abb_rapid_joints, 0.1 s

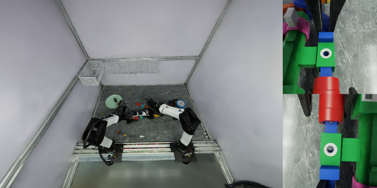R joints 40 103 68 -35 -23 -54, 258 2 60, -1 50 -86, 99 11 5, 12. L joints -18 87 33 -5 47 53, 242 93 53, 9 -81 -58, -100 -10 -3, 36. Camera -108 38 889, 62 0 -78, -2 -100 -1
T_ROB_R: MoveAbsJ [40.2,103.5,67.7,-34.9,-23.1,-53.5], vmax, fine, tool0;
T_ROB_R: g_MoveTo 11.8;
T_ROB_L: MoveAbsJ [-18.0,87.2,33.3,-4.6,46.7,53.3], vmax, fine, tool0;
T_ROB_L: g_MoveTo 35.5;

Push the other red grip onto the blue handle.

T_ROB_R: MoveAbsJ [40.3,103.8,67.3,-37.1,-21.8,-54.2], vmax, fine, tool0;
T_ROB_R: g_MoveTo 0.0;
T_ROB_L: MoveAbsJ [-14.2,90.5,27.7,11.6,55.5,54.0], vmax, fine, tool0;
T_ROB_L: g_MoveTo 35.8;
